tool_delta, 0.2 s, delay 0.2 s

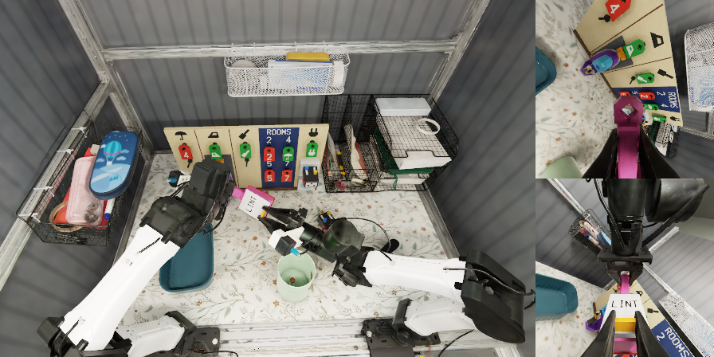R -18 573 334, -88 -20 43, 42 -73 53, 21. L -129 572 419, 6 61 79, 42 -73 54, 22. Camera 900, -1 79 61, 100 2 0

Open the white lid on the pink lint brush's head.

R502495501501437496479 L499502499499498500478
